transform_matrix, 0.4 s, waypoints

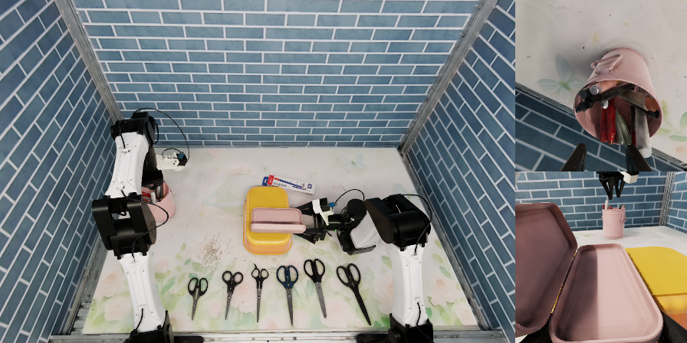R 354 -70 67, 6 100 -2, 100 -6 -2, 74. L 438 394 165, 9 16 -98, -89 -43 -15, 32. Camera -118 78 887, 64 -2 -77, -1 -100 2
right matrix: 0.021 0.998 0.056 0.354 0.019 -0.056 0.998 -0.070 1.000 -0.019 -0.020 0.067; gripper: 0.074
left matrix: 0.450 -0.888 0.093 0.438 -0.887 -0.433 0.158 0.394 -0.100 -0.154 -0.983 0.165; gripper: 0.032

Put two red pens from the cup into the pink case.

right matrix: 0.020 0.998 0.057 0.354 0.019 -0.057 0.998 -0.070 1.000 -0.019 -0.020 0.067; gripper: 0.070
left matrix: 0.448 -0.891 0.078 0.434 -0.885 -0.429 0.181 0.396 -0.128 -0.151 -0.980 0.166; gripper: 0.029
